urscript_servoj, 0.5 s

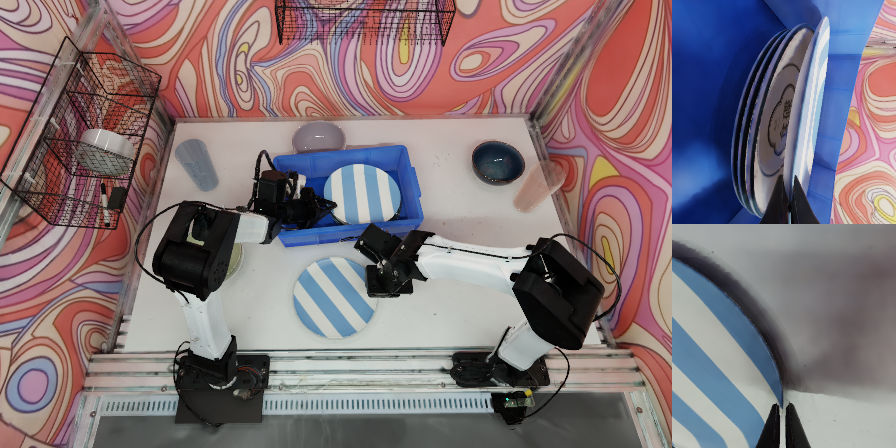R joints 53 96 55 -40 -5 51, 175 -47 30, 2 18 -98, 4 -98 -18, 3. L joints -17 110 49 26 43 -65, 391 63 65, 37 -83 -42, 19 -38 91, 4. Camera -113 47 896, 48 1 -88, -1 -100 -1
servoj([0.9265, 1.6817, 0.9657, -0.7058, -0.0901, 0.8832]) # right
rq_move(246) # right
servoj([-0.2958, 1.9272, 0.8578, 0.4479, 0.7529, -1.1280]) # left
rq_move(244) # left

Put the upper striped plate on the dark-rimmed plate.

servoj([0.9360, 1.6830, 0.9717, -0.7098, -0.0865, 0.8913]) # right
rq_move(248) # right
servoj([-0.3190, 1.9015, 0.9528, 0.1698, 0.6663, -1.0469]) # left
rq_move(209) # left
